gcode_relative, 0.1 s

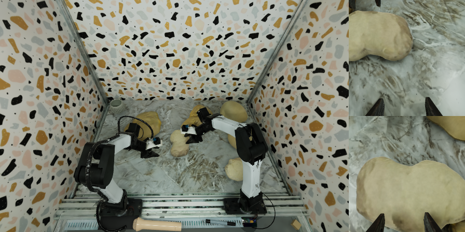R 354 -35 71, -9 68 -73, 99 12 -1, 47. L 271 142 75, 4 -76 -65, -100 -5 0, 47. Camera -127 62 878, 64 -2 -77, -1 -100 2

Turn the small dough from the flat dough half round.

T1 G91 G1 X-0.2 Y-7.1 Z-1.8 A0.4 B-0.4 C-2.6 S81.7
T2 G91 G1 X17.4 Y-6.2 Z-3.0 A0.6 B-0.3 C0.4 S82.5
